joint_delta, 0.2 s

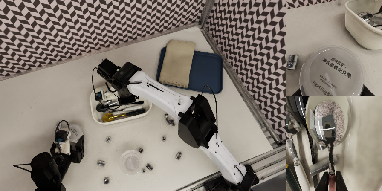R joints 32 144 132 -68 5 -52, 459 -41 43, 19 1 -98, 97 -13 19, 10. L joints -8 100 21 49 17 10, 362 201 29, 77 -41 -49, -47 -88 0, 55. Camera 142 1 766, 37 -15 -92, -35 -94 1

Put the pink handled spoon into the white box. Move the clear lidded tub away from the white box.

R500495498503501498490 L500500500500500500459
